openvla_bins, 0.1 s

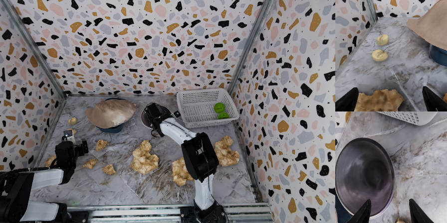R -27 81 987, 8 11 99, 58 81 -13, 51. L -489 162 931, -32 -39 86, 95 -14 29, 90. Camera 930, 4 -63 -78

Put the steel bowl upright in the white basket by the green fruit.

128 129 138 128 128 128 142 128 128 128 128 128 128 255
